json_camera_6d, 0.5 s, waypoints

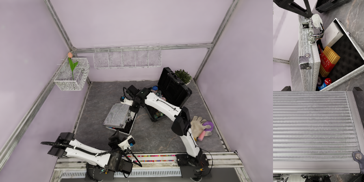R -30 138 839, -31 51 81, 33 -74 59, 14. L -102 289 724, 12 -48 87, 50 78 37, 75. Camera 890, -3 -63 -78
{"right": {"position": [-0.030, 0.138, 0.839], "rotation": [-0.893, -0.446, -0.060, 0.329, -0.738, 0.589], "gripper": 0.014}, "left": {"position": [-0.102, 0.289, 0.724], "rotation": [0.856, -0.395, -0.335, 0.504, 0.782, 0.366], "gripper": 0.075}}

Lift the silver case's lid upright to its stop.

{"right": {"position": [-0.027, 0.141, 0.842], "rotation": [-0.902, -0.430, -0.045, 0.323, -0.740, 0.590], "gripper": 0.010}, "left": {"position": [-0.110, 0.254, 0.766], "rotation": [0.850, -0.419, -0.318, 0.522, 0.744, 0.416], "gripper": 0.076}}
